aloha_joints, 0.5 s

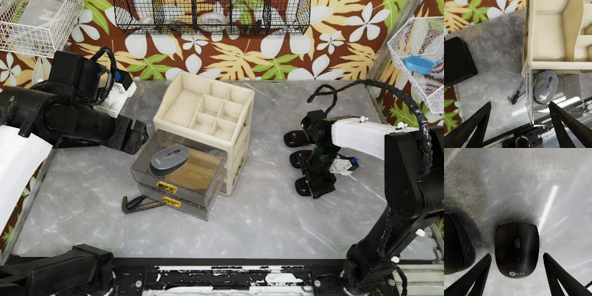R joints 11 97 57 -51 0 91, 268 -246 25, -2 -1 -100, -99 -17 2, 77. L joints -16 64 80 -71 3 5, 251 225 280, 53 -20 -82, -38 -93 -1, 91. Camera -149 17 761, 60 0 -80, 0 -100 0
[-0.281, 1.116, 1.401, -1.242, 0.052, 0.094, 0.95, 0.194, 1.689, 0.992, -0.885, 0.000, 1.596, 0.81]

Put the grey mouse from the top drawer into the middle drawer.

[-0.281, 1.116, 1.401, -1.242, 0.052, 0.094, 0.96, 0.193, 1.676, 0.989, -0.885, -0.007, 1.595, 0.82]
